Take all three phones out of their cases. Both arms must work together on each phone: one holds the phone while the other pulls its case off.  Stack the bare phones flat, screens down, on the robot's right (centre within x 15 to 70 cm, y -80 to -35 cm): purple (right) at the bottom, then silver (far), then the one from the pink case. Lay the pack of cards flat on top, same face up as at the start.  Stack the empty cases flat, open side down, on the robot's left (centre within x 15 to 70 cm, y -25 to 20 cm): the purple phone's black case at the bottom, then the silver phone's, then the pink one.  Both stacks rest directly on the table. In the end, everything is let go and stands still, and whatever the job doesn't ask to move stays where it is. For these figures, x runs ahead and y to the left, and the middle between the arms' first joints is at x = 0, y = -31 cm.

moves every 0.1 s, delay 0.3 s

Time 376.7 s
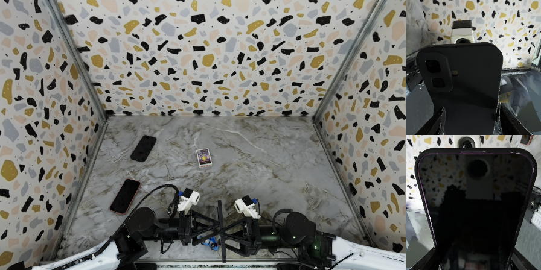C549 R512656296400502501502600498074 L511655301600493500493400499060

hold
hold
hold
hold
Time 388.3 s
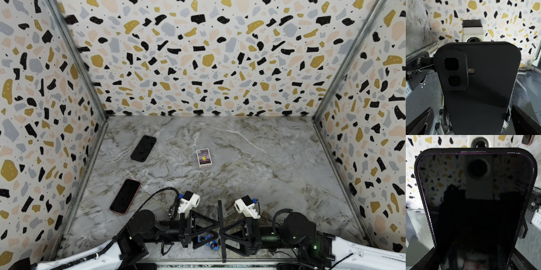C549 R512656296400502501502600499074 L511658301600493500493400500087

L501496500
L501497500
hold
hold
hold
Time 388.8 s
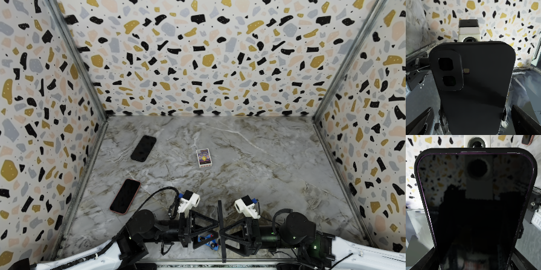C549 R512656296400502501502600499074 L511657301600492500492400500087

hold
L502499500
L503499500
L503499501
L503499500
L503498500
L503496500
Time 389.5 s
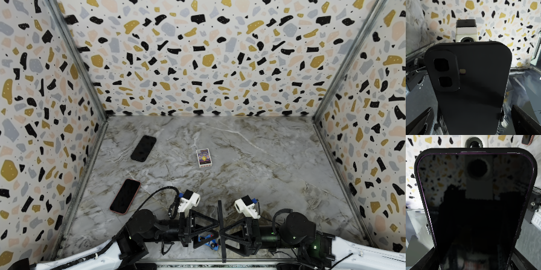C549 R512656296400502501502600499074 L512656301600492500492400500087

L504496501
L503496501
L501495501
L500494501502500497500
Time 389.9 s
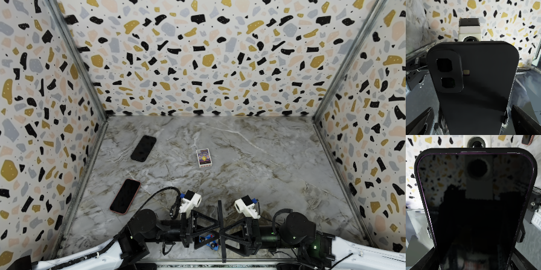C549 R512656296400502501502600499074 L513657301600493500493400500087

L500494501502500497500
L500494500502500497500
L500495499
L500497500
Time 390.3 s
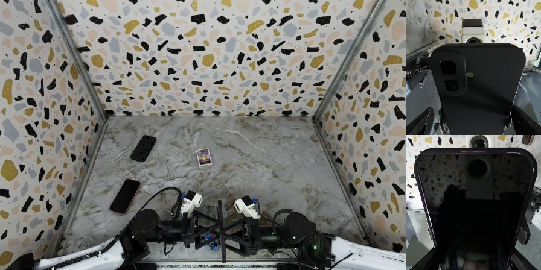C549 R512656296400502501502600499074 L513657301600493500493400501087

hold
hold
hold
hold
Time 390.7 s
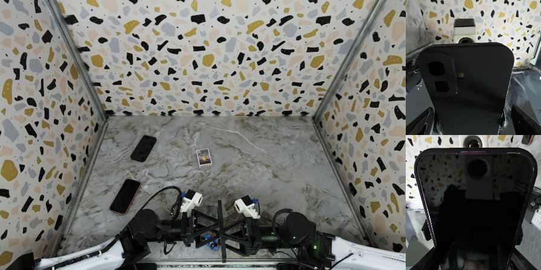C549 R512656296400502501502600499074 L513655301600491500491400499087

L500502500500500501472
L500501500500500501472
L500500499500500500485
L500501500500500501487
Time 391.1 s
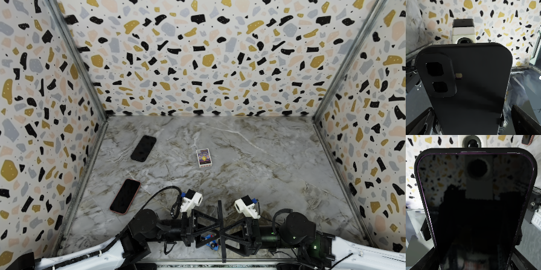C549 R512655296400502501502600499074 L513656301600491500491400499081

L500501500500500501487
L500501500500500501487
L500502500
L501502500
L501502500
L501502500
L500502501
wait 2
L500502500
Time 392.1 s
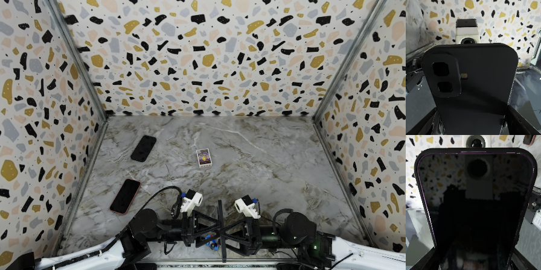C549 R512655296400501501501600499074 L513656301600491500491400499074

L500502500
hold
L500502500
L500502500
L500502500
R500502500499500499514 L500502500
R500501500499500499507 L500502500
hold
R500497500 L499494499501500497490
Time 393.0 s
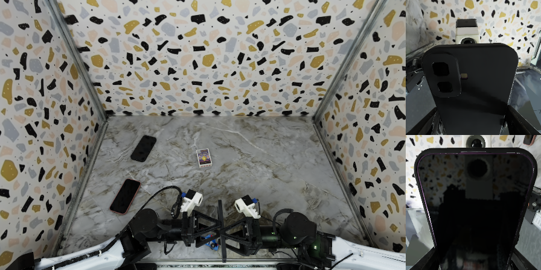C549 R512655296400501501501600499075 L513656301600492500492400499074

R501494499 L499492499502500496490
R500494499 L499492500502500496490
R500494500 L499492500502500496490
R501494500 L499492499502500496490
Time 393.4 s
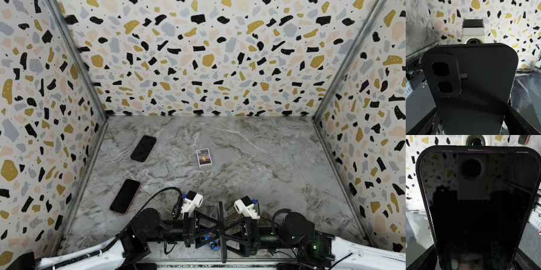C549 R512657297400504501504600498081 L514658301600496500496400501074

R501495500 L499493499501500496490
R500496500 L499495499501500497490
L499497500
hold
R500502500 L500503500
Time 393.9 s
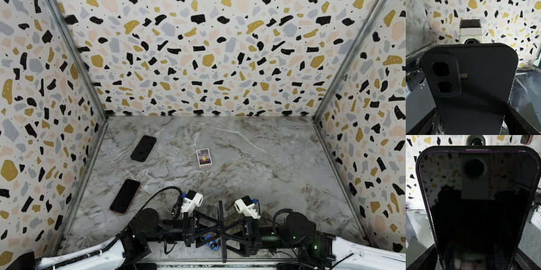C549 R512656296400502501502600498081 L514657301600493500493400500074

R500503500 L500503499
R500503500 L500504500
R500503500 L500504500
R500503500 L500504500
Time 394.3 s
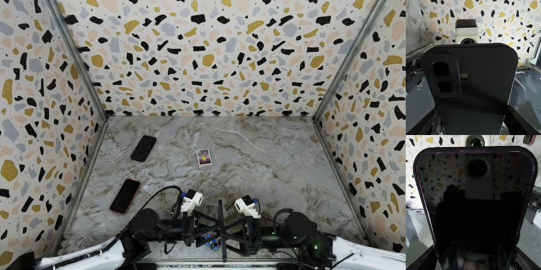C549 R512655296400501501501600499081 L514655301600491499491400499074

R500503500 L500503500
R500503500
R500503500
R500503500
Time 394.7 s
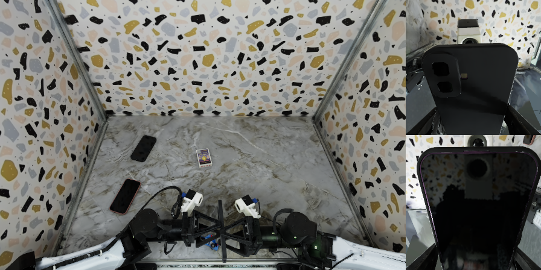C549 R512655296400501501501600499081 L514656301600491500491400500074

R506502500500500499492
R512502500500500499492
R512502500500500500495
R512501503
R510500507
R510500507
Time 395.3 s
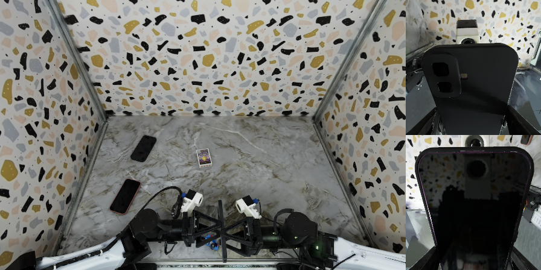C549 R513655296400503501503600498075 L514656301600491500491400500074

R508500507 L499501498
R507500508 L499500496
R506499510 L499500495
R505499512 L499500494501503501490
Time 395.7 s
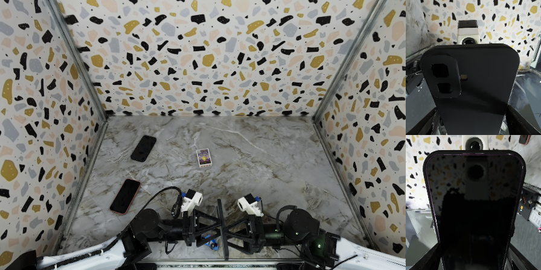C549 R515656298400503499503600497075 L514656302600492502491400501074

R504499512502502502500 L499499493502503500490
R503498510502503502500 L499500493502504500490
R503498509502504502500 L499499492502505500490
R502498509502505502500 L499500492502505500490
